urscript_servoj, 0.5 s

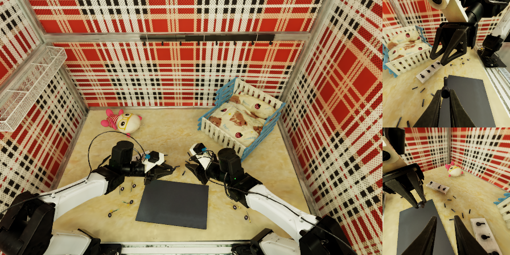R joints 32 67 35 9 -22 -8, 278 -55 195, 52 77 -36, 83 -56 -2, 30. L joints -26 79 39 11 53 29, 255 32 179, 11 -95 -30, -99 -10 -7, 14. Camera -118 -56 885, 64 0 -77, 0 -100 0
servoj([0.5576, 1.1668, 0.6097, 0.1623, -0.3903, -0.1445]) # right
rq_move(169) # right
servoj([-0.4490, 1.3849, 0.6746, 0.1892, 0.9238, 0.5103]) # left
rq_move(216) # left

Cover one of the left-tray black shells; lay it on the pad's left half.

servoj([0.5407, 1.8574, 1.4470, -0.9100, 0.1576, 0.5761]) # right
rq_move(167) # right
servoj([-0.8931, 1.7138, 1.0318, -0.6553, -0.2410, 0.8197]) # left
rq_move(230) # left
